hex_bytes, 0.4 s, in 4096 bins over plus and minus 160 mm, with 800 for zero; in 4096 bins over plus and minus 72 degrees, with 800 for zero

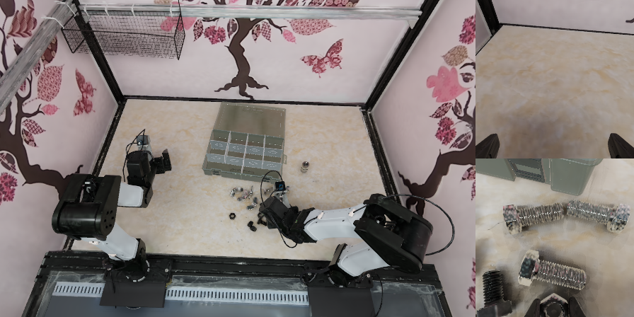R 143 881 368, -6 77 63, 99 -1 11, 21. L -307 804 556, -8 39 92, 100 -1 9, 88. Camera 897, 0 83 55, 100 0 0

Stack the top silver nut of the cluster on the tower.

86D8826AE7DE7B57C7D1C800800800800800800000
